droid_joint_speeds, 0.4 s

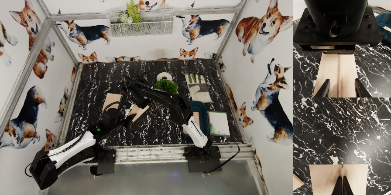R joints 53 130 124 -84 10 99, 278 40 118, 12 -10 -99, -69 -72 -1, 2. L joints -45 45 20 -3 0 0, 211 97 149, 63 -61 -48, -70 -71 -1, 40. Camera -191 1 983, 52 1 -86, -3 -100 -3

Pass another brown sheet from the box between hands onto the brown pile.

[0.00, -0.01, -0.03, 0.02, -0.01, -0.01, 1.00, 0.01, 0.21, -0.17, 0.28, -0.01, -0.01, 0.56]
